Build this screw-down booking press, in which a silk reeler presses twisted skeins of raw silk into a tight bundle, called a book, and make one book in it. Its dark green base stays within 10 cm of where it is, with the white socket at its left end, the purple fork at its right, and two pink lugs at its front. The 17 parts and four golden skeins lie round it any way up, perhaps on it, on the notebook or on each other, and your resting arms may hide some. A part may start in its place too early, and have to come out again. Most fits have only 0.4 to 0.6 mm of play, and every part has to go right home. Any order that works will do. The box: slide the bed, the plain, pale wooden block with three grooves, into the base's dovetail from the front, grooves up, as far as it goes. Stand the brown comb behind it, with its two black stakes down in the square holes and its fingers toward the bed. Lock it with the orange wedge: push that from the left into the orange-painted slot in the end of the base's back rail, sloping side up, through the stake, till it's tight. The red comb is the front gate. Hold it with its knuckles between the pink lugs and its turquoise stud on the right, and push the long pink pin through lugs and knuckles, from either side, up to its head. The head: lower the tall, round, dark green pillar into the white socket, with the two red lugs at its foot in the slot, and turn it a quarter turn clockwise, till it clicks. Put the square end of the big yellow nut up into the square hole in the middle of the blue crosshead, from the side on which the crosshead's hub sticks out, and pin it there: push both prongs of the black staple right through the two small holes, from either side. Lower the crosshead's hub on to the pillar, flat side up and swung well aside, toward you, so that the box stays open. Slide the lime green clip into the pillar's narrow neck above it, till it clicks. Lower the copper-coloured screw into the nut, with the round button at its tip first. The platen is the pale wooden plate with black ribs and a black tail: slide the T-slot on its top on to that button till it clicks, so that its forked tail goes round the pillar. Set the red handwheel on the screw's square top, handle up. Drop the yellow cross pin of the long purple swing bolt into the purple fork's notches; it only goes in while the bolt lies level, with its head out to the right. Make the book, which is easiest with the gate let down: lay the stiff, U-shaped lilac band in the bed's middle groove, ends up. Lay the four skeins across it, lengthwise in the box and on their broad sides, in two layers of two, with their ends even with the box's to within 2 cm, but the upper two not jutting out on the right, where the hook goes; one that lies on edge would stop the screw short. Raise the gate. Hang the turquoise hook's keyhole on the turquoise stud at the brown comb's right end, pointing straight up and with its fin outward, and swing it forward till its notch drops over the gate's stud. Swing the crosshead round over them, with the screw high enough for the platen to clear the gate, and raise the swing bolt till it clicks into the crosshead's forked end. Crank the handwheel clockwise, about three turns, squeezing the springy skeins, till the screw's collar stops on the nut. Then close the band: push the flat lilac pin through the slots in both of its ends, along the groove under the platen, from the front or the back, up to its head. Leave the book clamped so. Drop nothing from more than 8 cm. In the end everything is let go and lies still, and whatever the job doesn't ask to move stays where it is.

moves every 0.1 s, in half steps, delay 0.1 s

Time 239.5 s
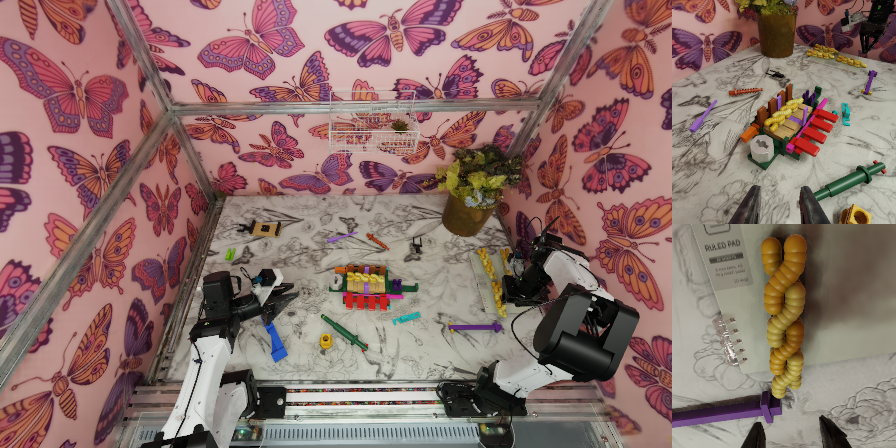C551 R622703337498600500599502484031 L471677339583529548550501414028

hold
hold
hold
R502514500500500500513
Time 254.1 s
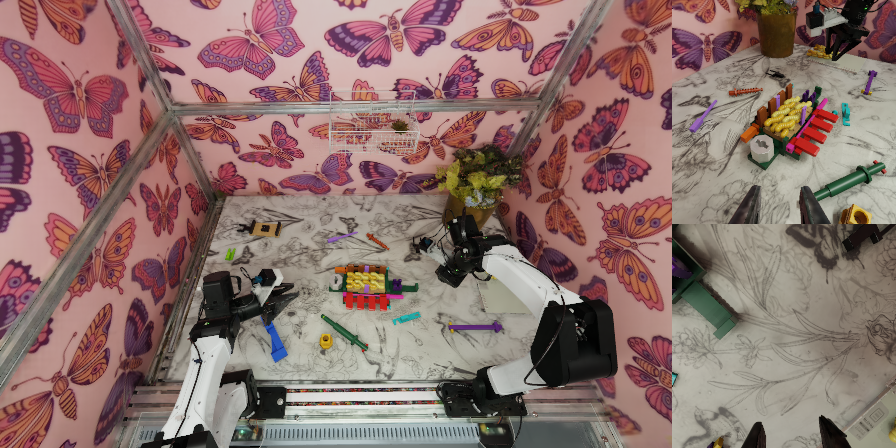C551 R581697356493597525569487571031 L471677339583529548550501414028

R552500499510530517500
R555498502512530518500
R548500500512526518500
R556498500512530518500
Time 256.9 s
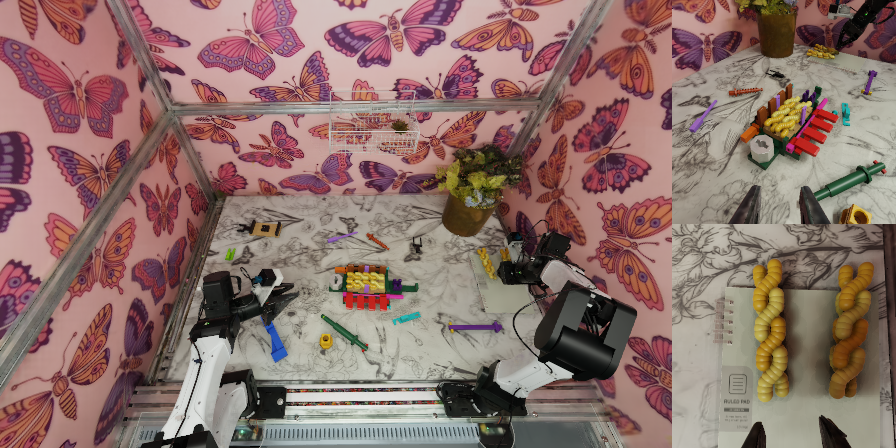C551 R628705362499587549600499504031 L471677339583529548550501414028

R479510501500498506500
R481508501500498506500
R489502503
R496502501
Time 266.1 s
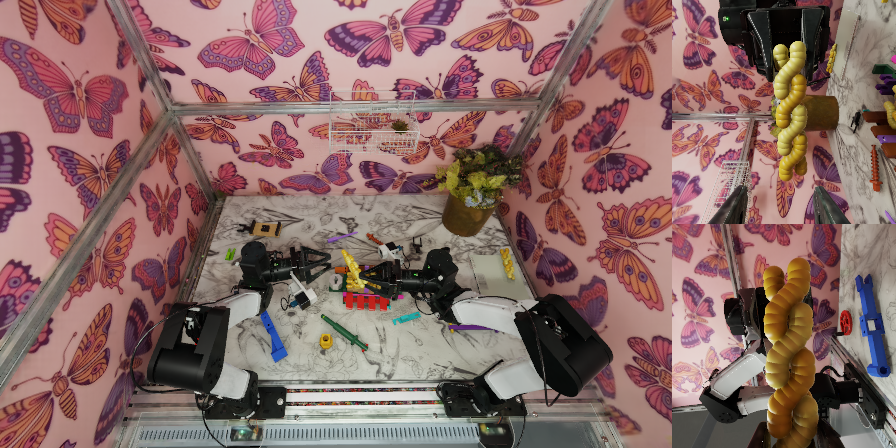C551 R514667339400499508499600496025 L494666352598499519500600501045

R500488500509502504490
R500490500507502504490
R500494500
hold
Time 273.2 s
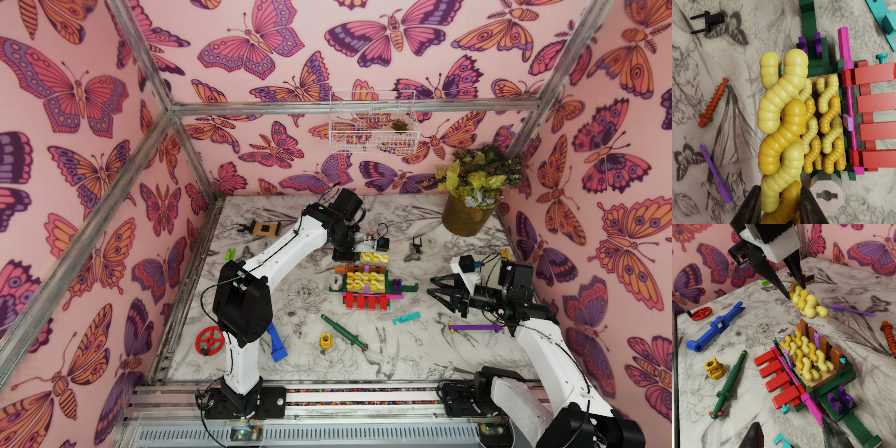C551 R560676337413527540546516588033 L515682368538591517483525405026

R520516493522500487500 L488560474459478524490
R512512493514498493500 L485562471463482522490
R506508491507498498500 L488546476473486516490
R504506493 L494536482481492510490
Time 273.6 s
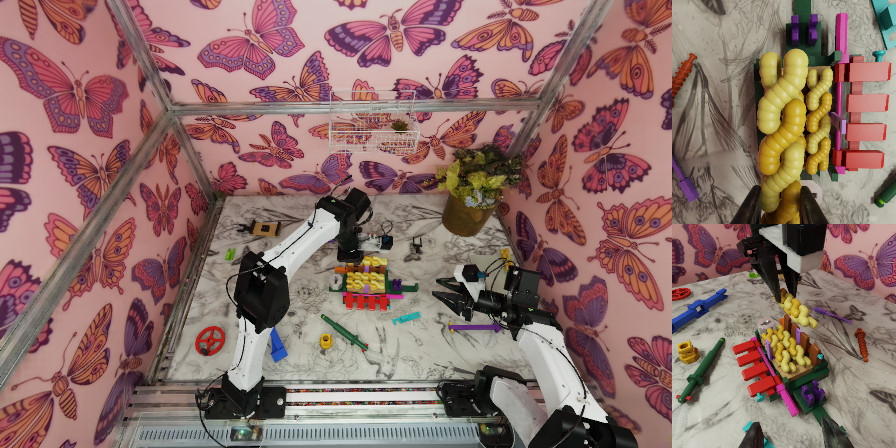C551 R564678337416528545547498588033 L515689368527596506491509401026

R500504492495498505500 L496532484486494505490
R500504492492498506500 L499534487489496503490
R500504494490500508500 L499538487489498503490
R500502494490500508500 L497544487489498503490
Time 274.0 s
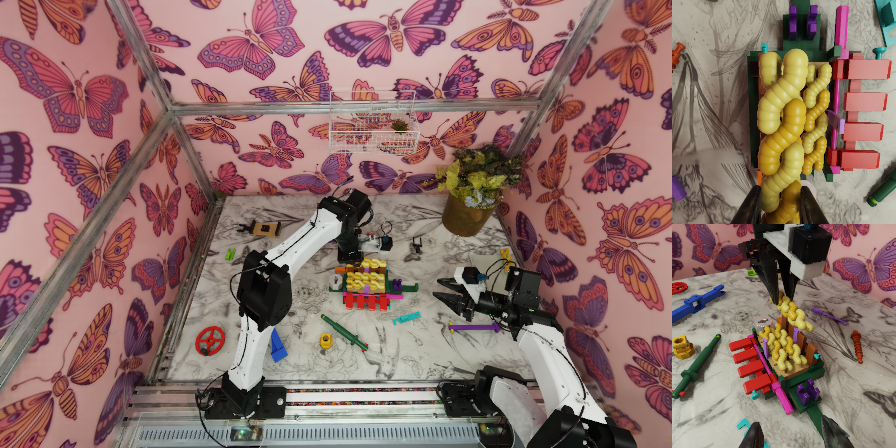C551 R565679337416529546546495588033 L514691367525597504493506400026

R497502495492500508500 L499546487491498504490
R497502495492498506500 L499540487491498504490
R499500498495498505500 L501532490491498502490
L501524490491498502490
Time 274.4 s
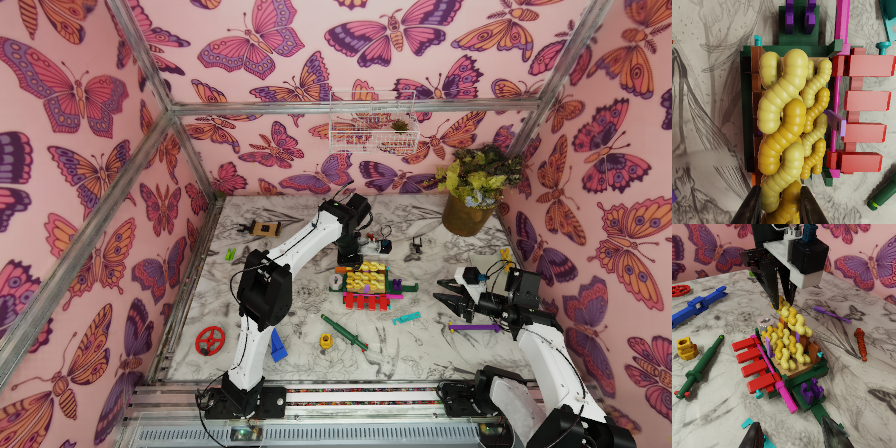C551 R565679336415528545546498589033 L514694366524597503493505400026

R500496500 L501524490491498502490
R500494500 L499524487491498502490
R500494502 L499526487491500502490
R501494502 L499524487491500502490
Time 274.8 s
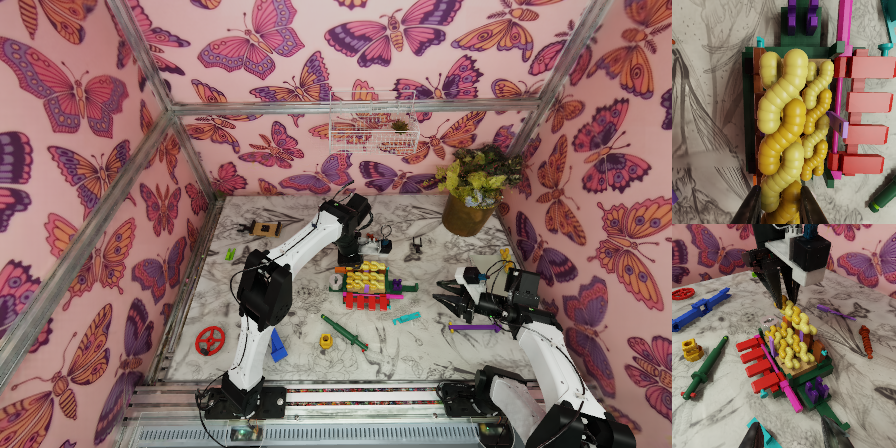C551 R564680336415528544546501589033 L514694367525597503494505400026

R501494502 L500516492494500500490
R501494502 L504510493
R501494502 L503504495
R501494502 L503500497
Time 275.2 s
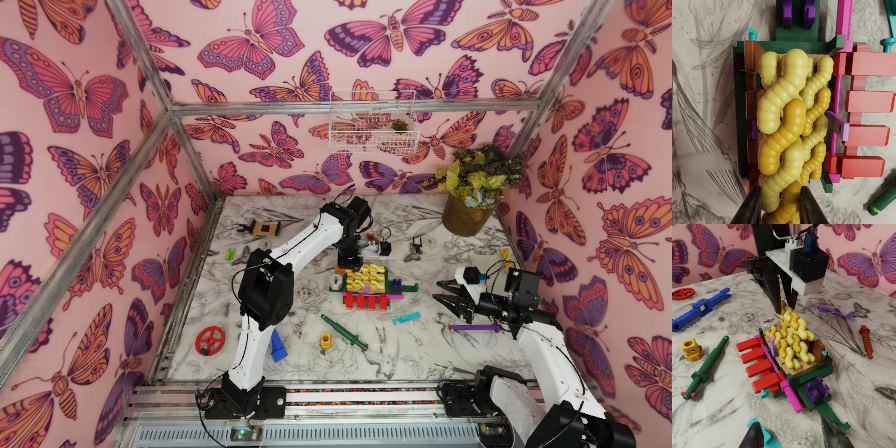C551 R564680336415528544546501589033 L514697366524597501494503400026

R501496502
hold
hold
hold
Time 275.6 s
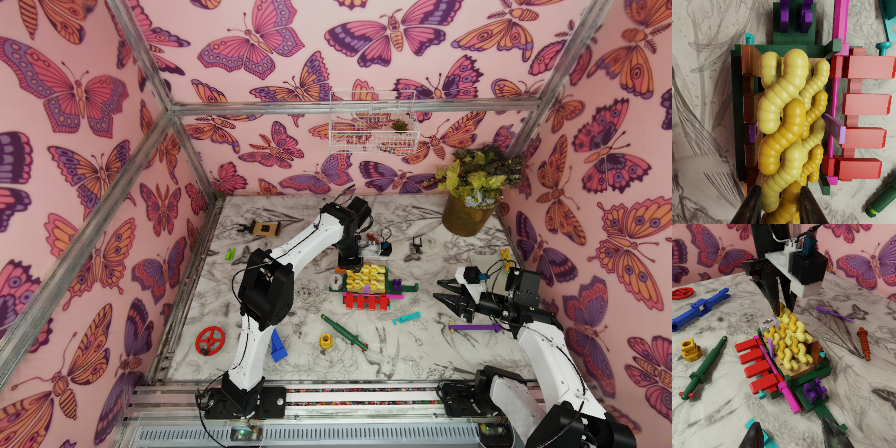C551 R565679336415528544546500589033 L514697365524597500494502400026

hold
L501508504
L501514504
L502518507
L502518507
L502516509
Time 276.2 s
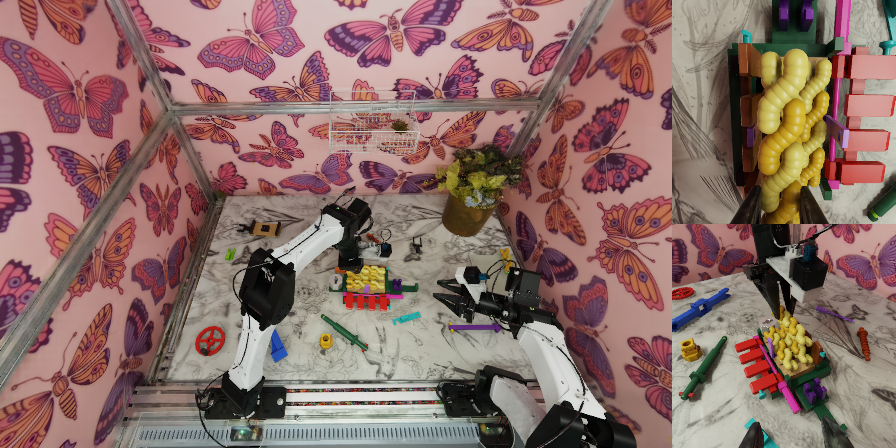C551 R565679336415528544546500589033 L514699366524597500494501400026

L500514508
L500516506
L500512506
L500506506
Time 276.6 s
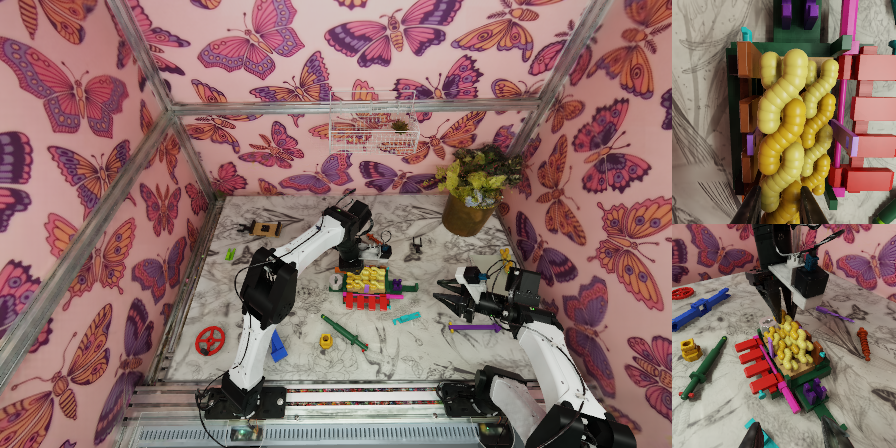C551 R565679336415528544546500589033 L515701366524597500494501400026

L499502506
L499498506
L499498504
hold
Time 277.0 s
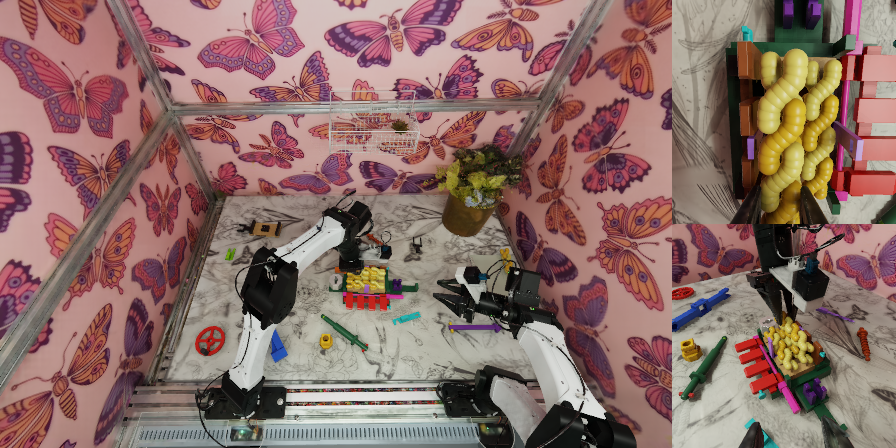C551 R565679336415528544546500589033 L515702366524597500494502400026

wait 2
R500500500500502500511 L500498502502500500514
R500500500500502500511 L500498502502500500506
R500500500500500500507 L500498502502500500505
hold
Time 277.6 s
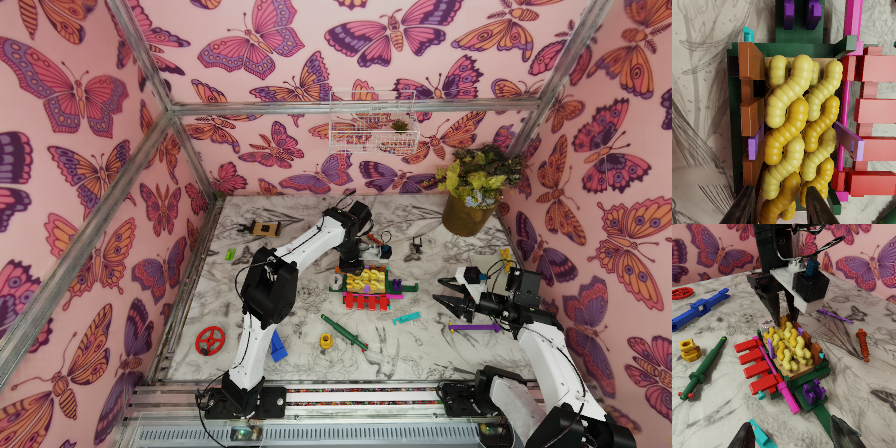C551 R565679336415528545546499589044 L515702366524597500494502400034

R500504500
hold
hold
R517506506494508499500 L498482500
R534510513489516495500 L498462500
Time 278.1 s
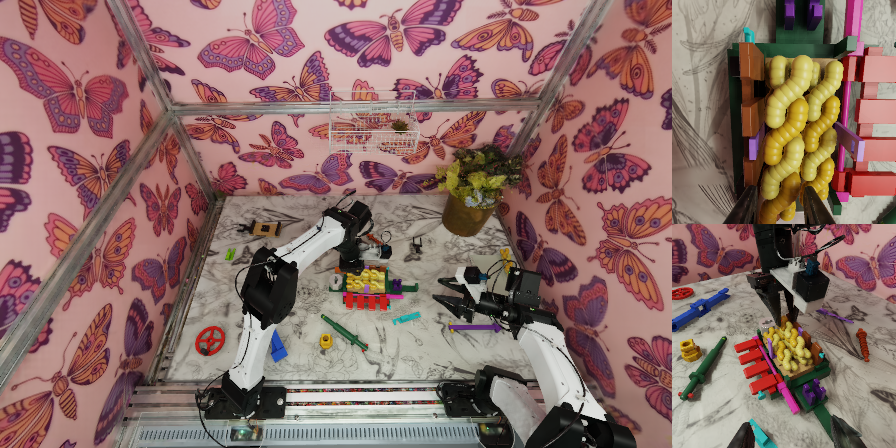C551 R565679336415528545546499589044 L515702366524597500494502400032

R559516521483526494500 L493438496501498496500
R574520525480532489500 L488422491502496492500
R556520516482524489500 L485438486500496494500
R558524515481524487500 L473440475503490482500
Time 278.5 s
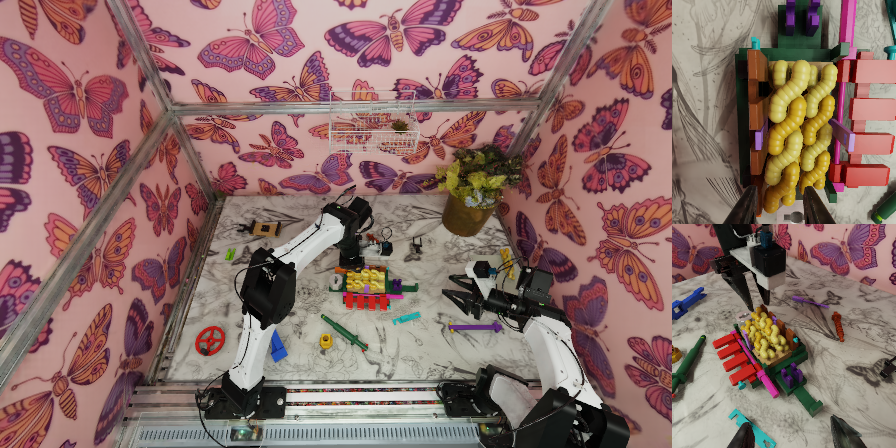C551 R574680340422532554559505581044 L515697366525597501494502400032

R564526516479526486500 L465442466506484469500
R556522514481522487500 L471452470507486471500
R564524516479526486500 L478450480512484462500
R570526518477528486500 L488456489515482456500
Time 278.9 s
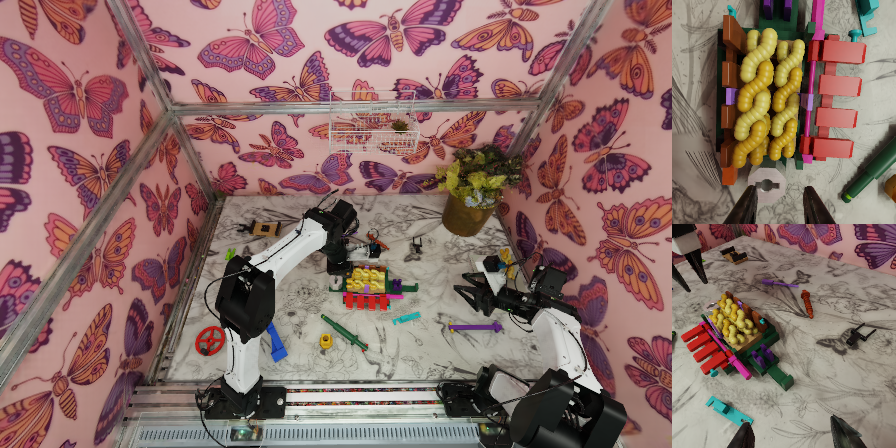C551 R583682342431540561569509572044 L507692360532595502500502400032

R558522515480524489500 L489470485511486464500
R568524517478528488500 L485462488514484460500
R571524520474532487500 L488454491518482455500
R563520518478528490500 L489462487514486462500
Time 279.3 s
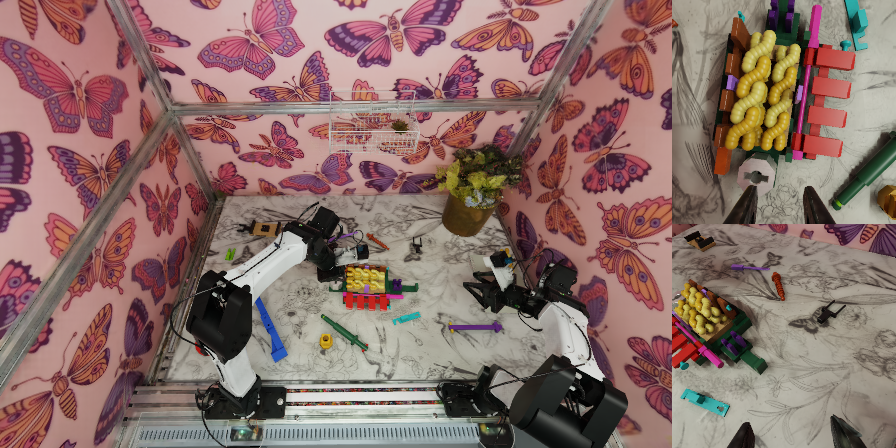C551 R592685345441549564578511562044 L503691356545589508509505401032

R571522520476532488500 L486456488514484460500
R577524522476534488500 L488454489515484456500
R567520519480530489500 L487464486512486462500
R576520524479532486500 L483458485514486460500
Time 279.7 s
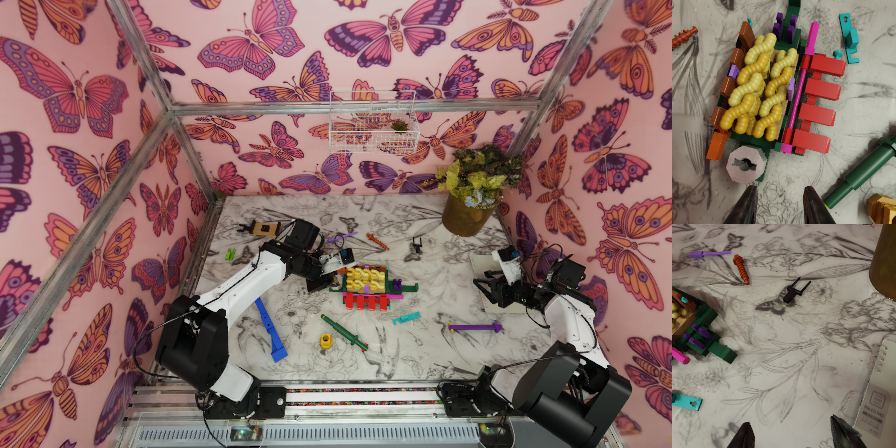C551 R601687348453558566586514549044 L497689351557580516519506402032

R582520525477536486500 L485454486515484456500
R573516523481530487500 L485462486514488462500
R579518522481534487500 L483458485514486460500
R585520522479536486500 L481454485515486456500
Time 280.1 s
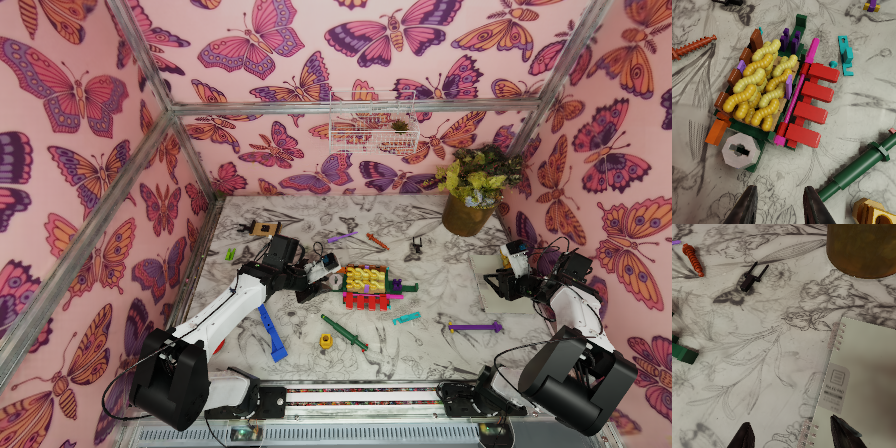C551 R610690351465567566592514535044 L492687347567570525529506404032

R574516519481532487500 L483462485513488464500
R581518523481534485500 L482458483514488462500
R587518522479538484500 L480454480517488459500
R576516519483532487500 L482464483513490464500
